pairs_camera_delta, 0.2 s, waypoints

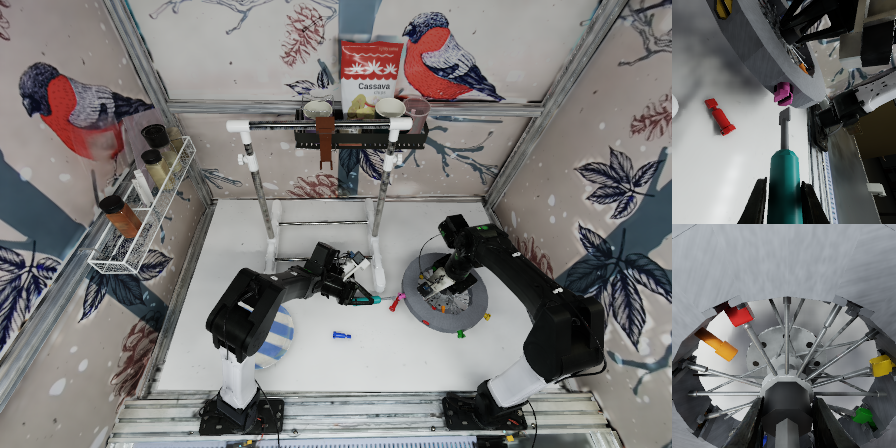R 314 181 843, -2 62 79, -52 -68 52, 32. L 93 216 839, 92 39 10, 10 0 -99, 21. Camera 894, 1 -63 -77

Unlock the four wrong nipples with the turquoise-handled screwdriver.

R: position x=+2 y=+0 z=+0 rotation rx=+0.0 ry=+0.8 rz=-0.2 grip=-32 | L: position x=-3 y=+10 z=-3 rotation rx=+2.9 ry=-1.2 rz=-0.3 grip=-21
